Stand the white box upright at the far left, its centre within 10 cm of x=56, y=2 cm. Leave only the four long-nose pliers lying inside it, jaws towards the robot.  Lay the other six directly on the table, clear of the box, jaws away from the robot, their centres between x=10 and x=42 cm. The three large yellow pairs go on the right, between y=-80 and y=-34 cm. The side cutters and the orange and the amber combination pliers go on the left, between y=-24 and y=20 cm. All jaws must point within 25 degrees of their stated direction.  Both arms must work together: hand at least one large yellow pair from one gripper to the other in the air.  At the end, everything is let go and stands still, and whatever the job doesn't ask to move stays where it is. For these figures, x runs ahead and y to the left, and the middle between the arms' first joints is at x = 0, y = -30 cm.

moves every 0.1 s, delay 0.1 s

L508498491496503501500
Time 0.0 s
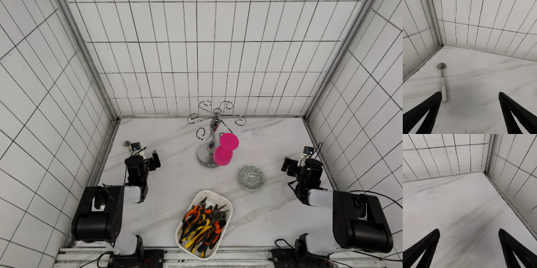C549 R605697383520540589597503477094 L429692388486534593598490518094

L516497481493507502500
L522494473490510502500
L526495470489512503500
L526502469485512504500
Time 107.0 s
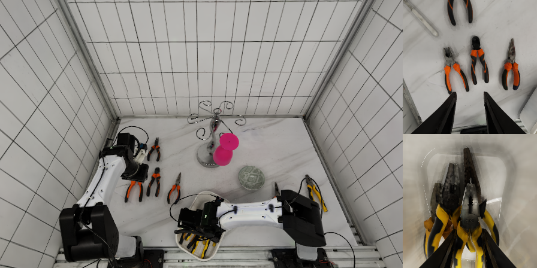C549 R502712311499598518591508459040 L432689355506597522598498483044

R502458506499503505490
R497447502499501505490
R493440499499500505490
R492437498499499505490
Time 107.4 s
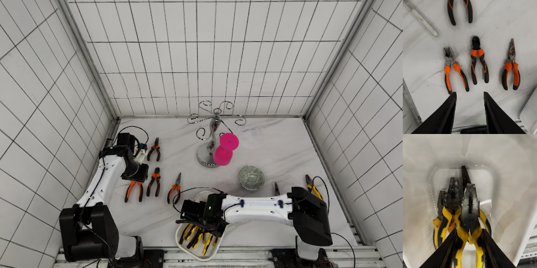C549 R504704312499599516589508456040 L432689355506597522598498483044

R497454498499499503490
R502471498
R504484498
R501487499
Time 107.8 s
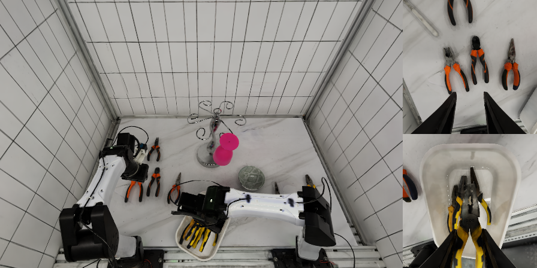C549 R503693312498599515589509456040 L432689355506597522598498483044

R497487500501499503490
R495486501501499504490
R494487501501499504490
R494488501501500504490
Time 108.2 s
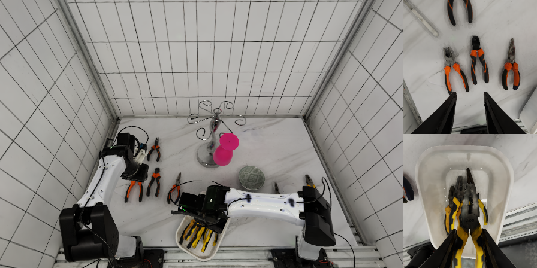C549 R503692312499599514589508456040 L432689355506597522598498482044

R497493501501500503490
R499498500
hold
R500502500
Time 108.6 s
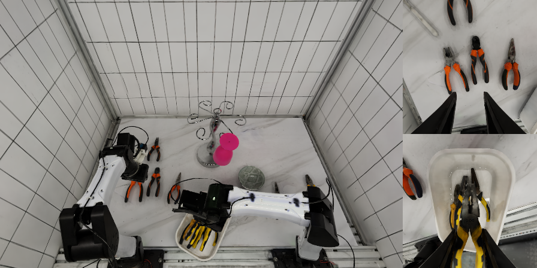C549 R502689312495599515589511456040 L432689355506598521598498482044

R500502500
R500502500
R500502500
R500502500
R500502500
R500502500
R500502500
R513502507500498499490
R527502513500496498490
R538501519500494497490
R541496522500493498490
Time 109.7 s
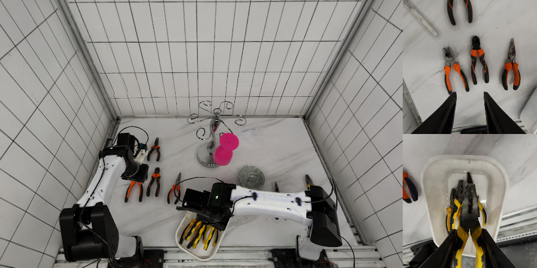C549 R507691314497599515590509457040 L432689355506597522598498482044

R538495521501491499490
R538498519500489498490
R538500518500489498490
R538501518500489498490
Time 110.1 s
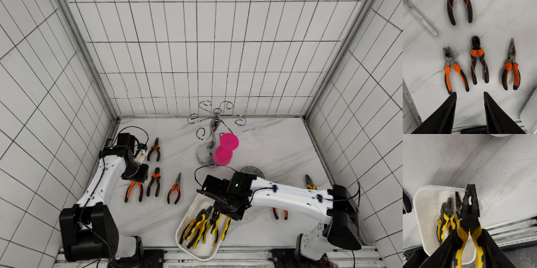C549 R521690322498599516592508461040 L432689355506597522598498482044

R538501518500489498490
R537501518499488498490 L512500494500502501500
R537502518499488498490 L524500488500503502500
R537503517499488497490 L533500483500504502500
